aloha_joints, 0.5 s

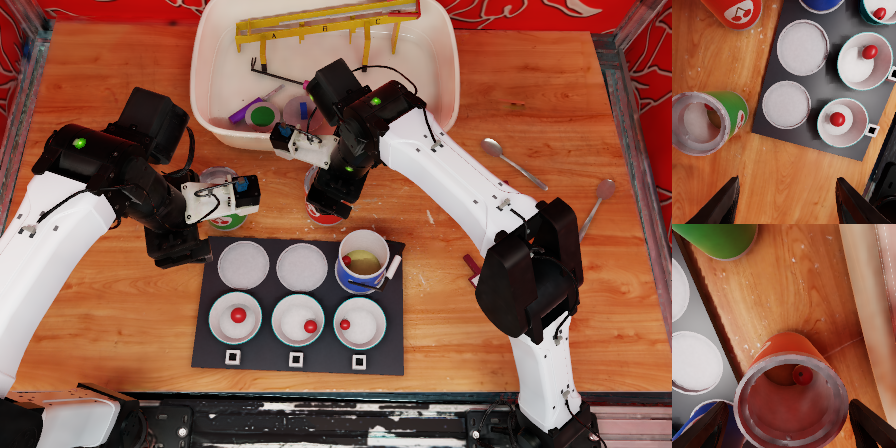R joints 38 126 114 -65 -9 -33, 366 4 95, 8 25 -97, 94 -33 0, 86. L joints -18 85 77 -75 12 57, 250 184 168, 6 -24 -97, -97 -25 0, 64. Camera -12 18 860, 38 -3 -93, 1 -100 3
[-0.308, 1.476, 1.344, -1.306, 0.216, 0.993, 0.73, 0.658, 2.206, 1.982, -1.132, -0.149, -0.576, 0.98]

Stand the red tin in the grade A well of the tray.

[-0.308, 1.476, 1.344, -1.306, 0.216, 0.993, 0.73, 0.663, 2.227, 1.955, -1.080, -0.147, -0.556, 1.00]
